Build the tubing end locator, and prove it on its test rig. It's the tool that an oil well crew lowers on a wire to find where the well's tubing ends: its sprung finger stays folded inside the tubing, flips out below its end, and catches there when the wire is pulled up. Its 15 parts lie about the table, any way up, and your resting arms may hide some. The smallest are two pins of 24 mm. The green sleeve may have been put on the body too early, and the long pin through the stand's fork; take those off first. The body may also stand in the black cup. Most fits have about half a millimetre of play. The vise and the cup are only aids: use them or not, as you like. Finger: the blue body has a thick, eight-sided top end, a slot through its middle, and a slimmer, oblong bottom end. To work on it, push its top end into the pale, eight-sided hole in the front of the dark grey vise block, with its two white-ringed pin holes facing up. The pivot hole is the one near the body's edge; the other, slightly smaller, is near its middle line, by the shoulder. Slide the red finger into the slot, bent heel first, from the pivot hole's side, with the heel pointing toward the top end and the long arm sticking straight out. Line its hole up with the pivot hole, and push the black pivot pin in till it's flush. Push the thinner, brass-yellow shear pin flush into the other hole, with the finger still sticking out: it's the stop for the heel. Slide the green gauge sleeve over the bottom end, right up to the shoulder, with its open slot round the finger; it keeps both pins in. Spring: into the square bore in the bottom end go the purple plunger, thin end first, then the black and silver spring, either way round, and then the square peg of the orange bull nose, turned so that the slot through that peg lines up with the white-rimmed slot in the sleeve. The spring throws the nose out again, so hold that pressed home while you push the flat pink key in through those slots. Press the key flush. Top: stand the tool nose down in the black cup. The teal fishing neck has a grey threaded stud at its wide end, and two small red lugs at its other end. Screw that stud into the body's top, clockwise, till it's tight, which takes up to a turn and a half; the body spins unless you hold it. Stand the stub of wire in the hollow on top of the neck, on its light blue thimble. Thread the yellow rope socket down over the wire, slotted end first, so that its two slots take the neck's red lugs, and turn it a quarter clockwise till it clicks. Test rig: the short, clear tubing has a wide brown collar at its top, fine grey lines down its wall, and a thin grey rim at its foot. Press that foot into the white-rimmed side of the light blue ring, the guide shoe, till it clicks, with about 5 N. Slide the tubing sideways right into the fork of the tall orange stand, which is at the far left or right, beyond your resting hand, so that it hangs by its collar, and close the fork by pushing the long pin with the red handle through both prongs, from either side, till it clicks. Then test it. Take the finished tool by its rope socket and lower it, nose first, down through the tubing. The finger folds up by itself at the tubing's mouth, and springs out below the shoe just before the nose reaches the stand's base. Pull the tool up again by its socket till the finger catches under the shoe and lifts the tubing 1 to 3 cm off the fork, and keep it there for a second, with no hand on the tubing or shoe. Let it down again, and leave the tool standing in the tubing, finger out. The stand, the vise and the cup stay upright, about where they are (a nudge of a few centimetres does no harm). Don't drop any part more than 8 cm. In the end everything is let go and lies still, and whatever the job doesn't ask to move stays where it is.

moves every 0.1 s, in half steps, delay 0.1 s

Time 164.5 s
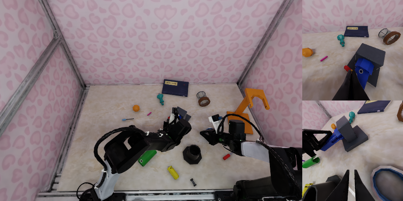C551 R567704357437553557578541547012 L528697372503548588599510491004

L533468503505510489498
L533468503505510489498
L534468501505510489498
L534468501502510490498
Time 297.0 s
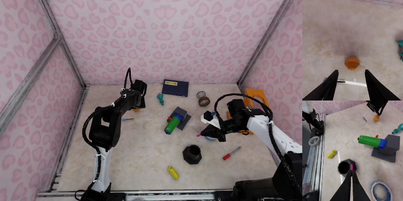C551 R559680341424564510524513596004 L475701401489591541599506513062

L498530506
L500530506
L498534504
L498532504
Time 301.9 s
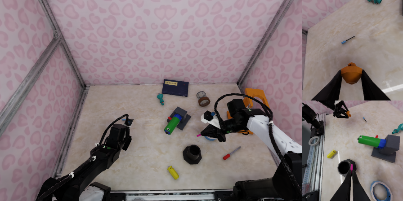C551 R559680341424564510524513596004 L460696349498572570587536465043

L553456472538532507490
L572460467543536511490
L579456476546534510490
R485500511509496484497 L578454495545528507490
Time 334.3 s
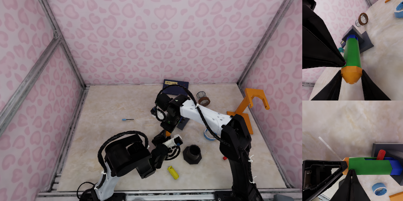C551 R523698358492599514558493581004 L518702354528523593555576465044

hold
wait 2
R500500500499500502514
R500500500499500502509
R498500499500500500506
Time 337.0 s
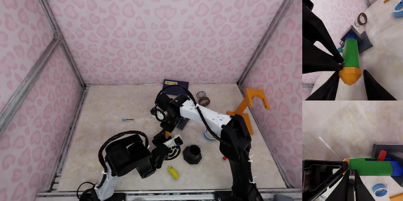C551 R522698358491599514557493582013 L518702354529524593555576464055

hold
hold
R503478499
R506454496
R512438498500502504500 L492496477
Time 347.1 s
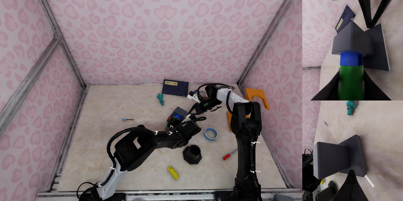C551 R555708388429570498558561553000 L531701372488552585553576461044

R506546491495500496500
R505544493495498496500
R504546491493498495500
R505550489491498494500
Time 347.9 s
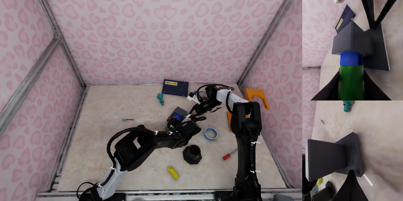C551 R556710388431572498560559554000 L531701372488552584553575461044

R501546487492500499500
R501546487490500498500
R500540489492500499500
R500530494494500500500
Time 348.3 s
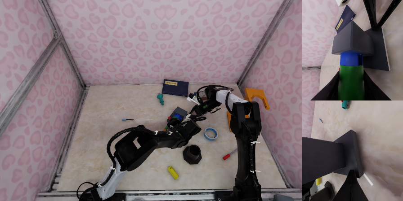C551 R556712387431572497560560553000 L531701372488552584553575461044

R505530493494500498500
R503530493493500495500
R505530493494498493500
R506530491494498493500
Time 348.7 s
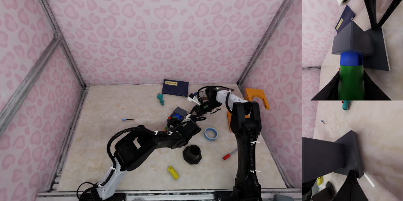C551 R556712387429570497559562552000 L531701372488552584553575461044

R505528493497498492500
R505530493497498492500
R505530493497498490500
R506530491495498491500
R506528491495498491500
R505528493495498491500 L499494502499498502490
R505528493497498492500 L500490500497498503490
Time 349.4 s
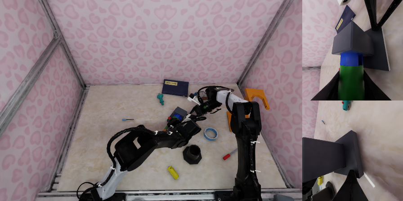C551 R556712387428570497558562552000 L531701372488552584553575461044

R505528493497498490500 L500488500496496505490
R505528493497498490500 L499484502497496503490
R505528493497498490500 L497488501502496501490
R506528491496498490500 L496492498506496496490
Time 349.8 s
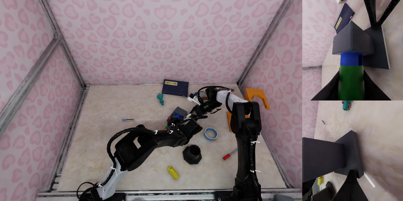C551 R556712387428570497558562552000 L531700371486555583550576459044

R505528493496498490500 L493496495509496495490
R505528493496498490500 L490498494511496494490
R505528493497498492500 L487496490508496497490
R505528493497498490500 L486492488504496502490
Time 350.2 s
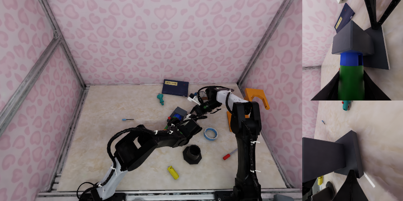C551 R556712387428570497558562552000 L531700371486554583552576460044

R505528493497498490500 L482490486
R506528491496498490500 L479488483498498506490
R506528491496498490500 L479492478500498504490
R505528493496498490500 L476494475504498502490
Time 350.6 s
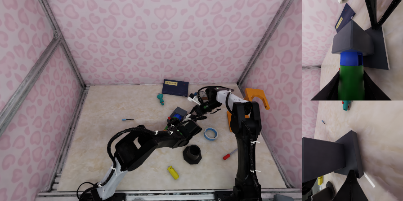C551 R556712387428570497558562552000 L531700371486553583553575461044

R505528493497498490500 L475494472
R505528493497498490500 L474492474
R505528493497498492500 L476490475
R506528491496498490500 L476488475
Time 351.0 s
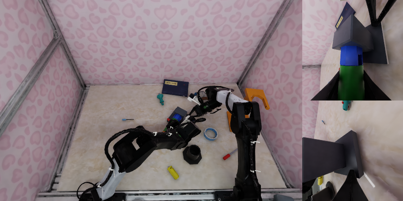C551 R556712387428570497558562552000 L529701369486553584553575461044

R506528491496498490500 L477488478
R505528493496498490500 L477488478
R505528493497498490500 L477486476502498501490
R505528493497498490500 L479486478
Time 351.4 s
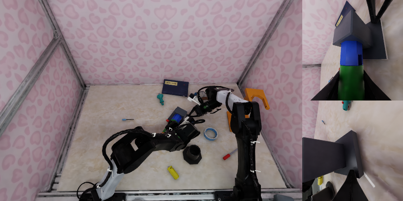C551 R556712387428570497558562552000 L528701367486553584553575461044

R505528493497498490500 L483486482
R506528491496498490500 L486482488
R506528491496498490500 L489478491505498498490
R505528493496498490500 L490478492505498498490
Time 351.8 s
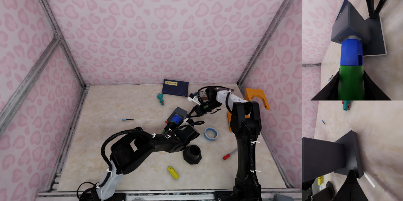C551 R556712387428570497558562552000 L527702365486554583552576460044

R505528493497498492500 L490478492505498498490
R505528493497498490500 L493476495506498496490
R505528493497498490500 L496480498506496496490
R506528491496498490500 L495490502505496498490
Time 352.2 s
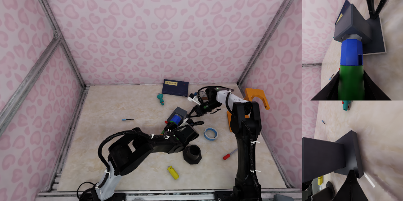C551 R556712387428570497558562552000 L526700364487554583552575460044

R506528491496498490500 L497498503
R506528491496498490500
R505528493497498490500
R505528493497498490500
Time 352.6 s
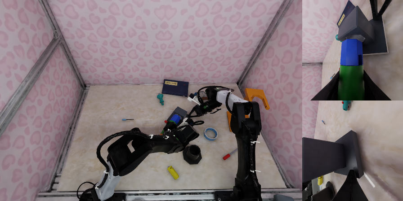C551 R556712387428570497558562552000 L525698364486552584553576462044

R505528493497498492500
R506528491496498490500
R506528491496498490500 L500504500
R505528493496498490500 L500504500
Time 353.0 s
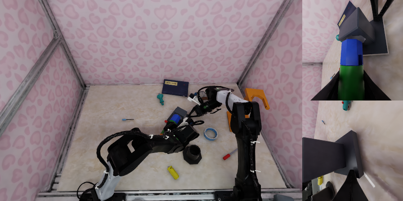C551 R556712387428570497558562552000 L526698364486552584554576463044

R505528493497498490500 L500504500
R505528493497498490500 L500504500
R502506494499498493500 L494486493
R500486496498498495500 L488466487
R497464497499500497500 L480452481505502498490
R494442500502500501500 L474438479512502492490
R494414500500506500500 L469434481521504485490
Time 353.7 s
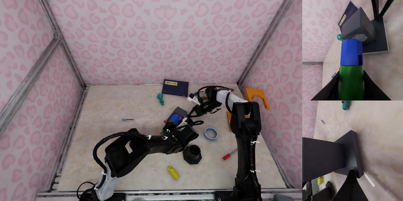C551 R556712387429570497559562552000 L523696362486551585554576463044

R491388501502510501500 L472434489530504480490
R488360502503520499500 L482436501535506478490
R486336503507526499500 L495434511537506474490
R486350503510522502500 L508442516529506477490
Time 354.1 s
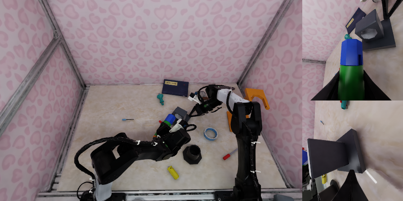C551 R556708386432573497564562546000 L516691359490542590559575471044

R487360499508524501500 L510438517529504477490
R490372494501530498500 L512434524529506477490
R489368489497538497500 L512434529532506474490
R489370491501534498500 L512438529529506477490
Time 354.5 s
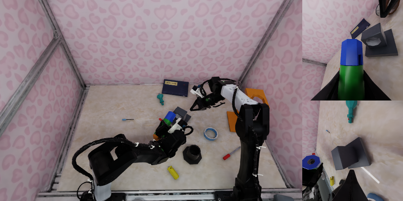C551 R556694387434575505571559539000 L517686360495532595564573479044

R489358489503538497500 L516440535529506477490
R491356490503542497500 L522446537525508480490
R493376491503536497500 L522464531521508485490
R493366491505540498540 L524476531518510488490
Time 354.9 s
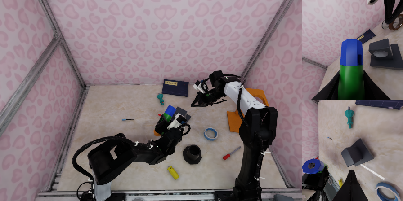C551 R555684387440579512579556526000 L517680363497521598571569487044

R495356491506544496540 L530478534517510490490
R494372493509536499540 L529480529515512491490
R494362489512538498524 L536472534515512489490
R497360486510544497515 L545462538519514486490
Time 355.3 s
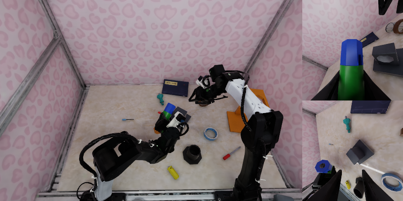C551 R554673387448583521585551508052 L517679367496515599573567493044

R498378488509536499500 L550456546522516483490
R498394488512524503500 L553454550525518482490
R502416486512514507500 L552454552524518484490
R501426487512508507500 L555452550524518484490
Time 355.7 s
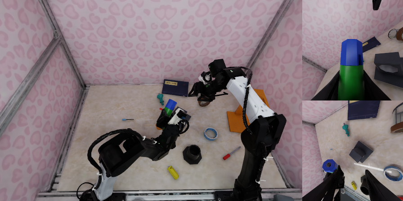C551 R554666387455586526588547495061 L519677372496508600577564498044

R498426488516504509500 L560450548526520483490
R496424490516504509500 L563450547526520483490
R497428492517502507500 L567460536522518487490
R496442494515500506500 L574470526518518492490
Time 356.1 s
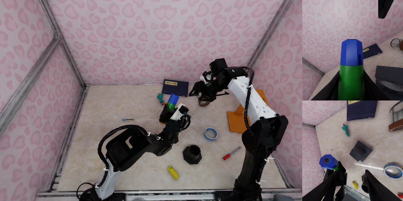C551 R554663386456585528587548493061 L524674379496500600581559503044

R495468496509500506500 L576474514513518494490
R494494498 L573482510512516496490
R493508501 L576486505510516497490
R495510502 L573490501509516499490
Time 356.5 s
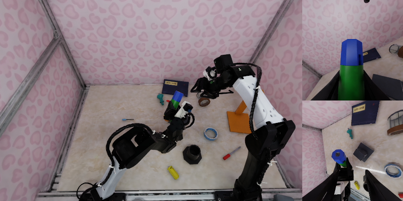C551 R554655385455582534587550495061 L530673382497497600582556505044

R495512502 L558490502506516500490
R497512503 L550490505506516500490
R497512503 L549490507506514502490
R498508504 L553492508506514502490
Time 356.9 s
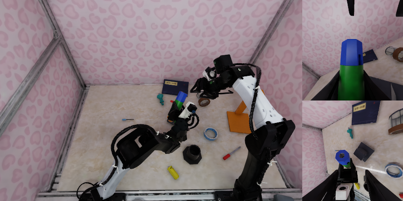C551 R554656385454582533586550495061 L534673381497496600583556504044

R498506504 L556496505505516504490
R498504504 L555498503505518504490
R499506502 L553500502505516504490
R499506502 L548498504505516504490
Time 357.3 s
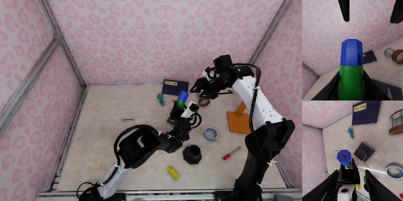C551 R554656385453582534586551495061 L537673382496496600584555506044

R499506502 L543496505505516504490
R499506502 L538494502505516504490
R499506502 L537492504505516504490
R499504502 L537492504505516504490
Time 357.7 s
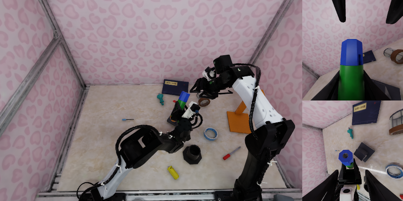C551 R554656385453582533586551495061 L538674382496496600583555506044

L535494504505516504490
L530496501503516503490
L522498498503512503490
L513498499502508501490
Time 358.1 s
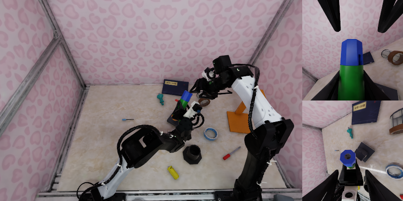C551 R553657386453582533586551495061 L541673383501494600583556503044

L507498499
L503496499
L498496499
L497496501
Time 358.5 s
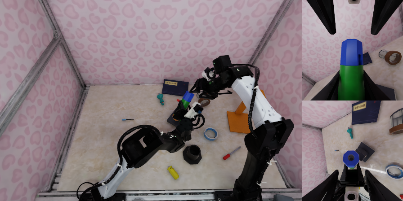C551 R553657386453582533586551495061 L542673382504494600582557500044

L497496501
L497496501
L497498501
hold
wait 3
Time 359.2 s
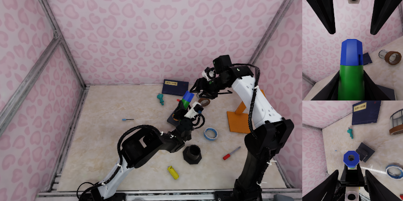C551 R553656386453582533586551495061 L542673383504494600582557500044

hold
R491514505499498497500
R482528512
R485528511
R487532516499500497500
R490534520
R490536520498502495500
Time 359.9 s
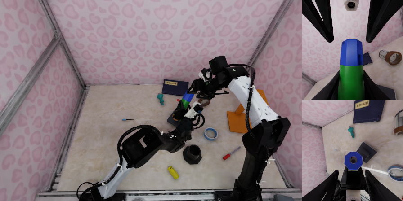C551 R550659386453582532586551497061 L542673383504494600582557501044

R489538517498504495500
R494536515498504495500
R497528514
R498528514
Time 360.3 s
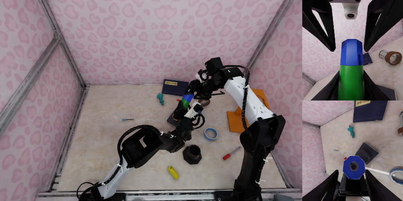C551 R548662388453583530587550497061 L542673383503494600582557501044

R497532514
R497534514
R499532513
R502526512
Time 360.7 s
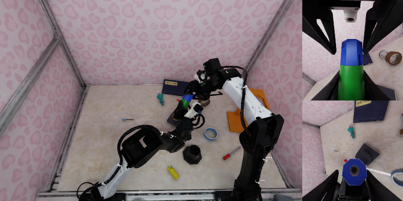C551 R547664388453583531587550498061 L542673383503494600583557501044

R503522508
R504520506
R504518506
R506516507
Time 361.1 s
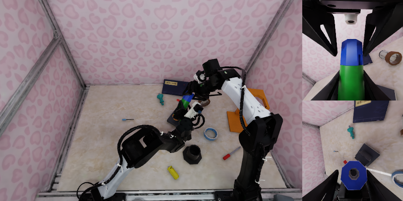C551 R546665389453583531587550497061 L542673383503494600583557501044

R505514504
R503510503
R504508502
R501500503
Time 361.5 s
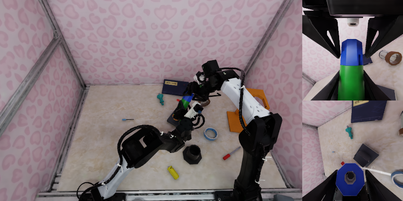C551 R547667390455584531587549496061 L542673383503494600583556501044

hold
R500500500500500500460
R500500500500500500460
R500500500500500500460
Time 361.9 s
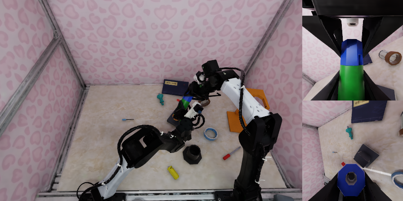C551 R547667390455583531587549496043 L542673383504494600583557501044

R503500499500500500460
R503500499500500500460
hold
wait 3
L498498499500500500514
